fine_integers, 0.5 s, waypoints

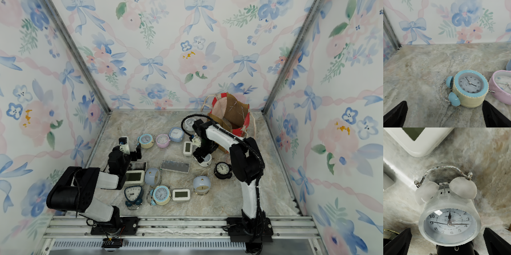R 334 -119 61, -4 -2 -100, 71 -71 -1, 91. L 376 298 105, 96 3 -27, 2 -100 -4, 92. Camera -120 -42 884, 63 0 -78, 0 -100 0
33363,-11935,6140,28988,12018,-696,9066,37553,29824,10477,-24688,174,-18726,9180

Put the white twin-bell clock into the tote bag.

33429,-12085,2818,29068,12058,-173,9178,37558,29818,10481,-24688,178,-18728,9180
